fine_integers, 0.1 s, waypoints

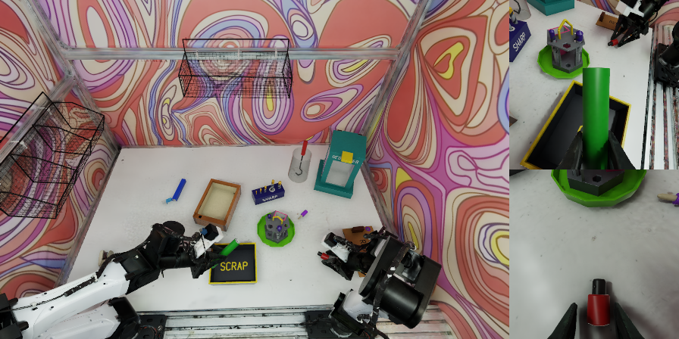R 190 -305 20, 37 60 -71, 84 -55 -2, 36. L 166 40 134, 23 -82 -52, -92 -36 16, 20. Camera -124 -49 874, 64 -2 -77, -3 -100 0
18977,-30533,2005,-22917,-12219,-9303,3582,16561,4022,13366,19327,-12046,9483,2001

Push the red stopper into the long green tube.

19346,-30812,1345,-23064,-12178,-9474,3612,16531,4033,13337,19352,-12026,9557,0
